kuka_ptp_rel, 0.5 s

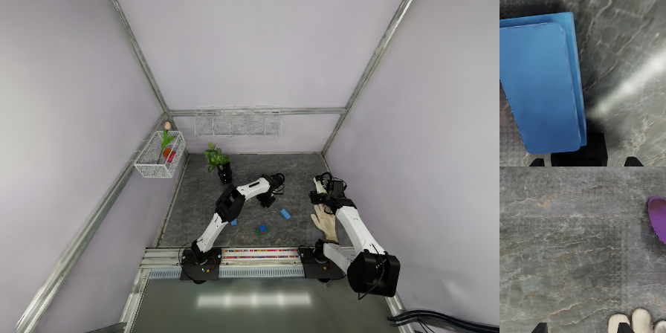R joints -7 60 41 -33 -8 -10, 287 -319 140, 62 6 -78, 9 -100 0, 47. L joints -51 134 110 -66 -1 -6, 289 -42 26, -1 1 -100, -70 -71 0, 52. Camera -117 55 900, 63 0 -78, -1 -100 0

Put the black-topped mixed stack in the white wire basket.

R: GRIP(48.3)
L: PTP_REL {A1 0.01, A2 0.12, A3 0.16, A4 -0.05, A5 0.00, A6 0.09}
